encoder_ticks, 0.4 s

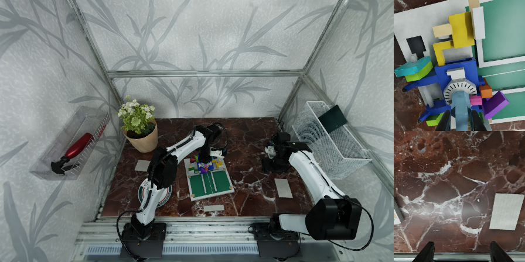R joints 0 76 64 -70 0 0, 243 -305 153, 13 0 -99, 0 -100 0, 59. L joints -40 128 114 -72 2 49, 335 9 96, 1 -8 -100, -100 -1 -1, 21. Camera -125 54 902, 64 0 -77, 0 -100 -1
2052,2914,2774,1255,2052,2047,59,1591,3505,3344,1231,2070,2604,21

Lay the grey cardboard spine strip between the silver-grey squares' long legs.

2052,2914,2774,1255,2052,2047,60,1593,3505,3377,1184,2074,2612,21
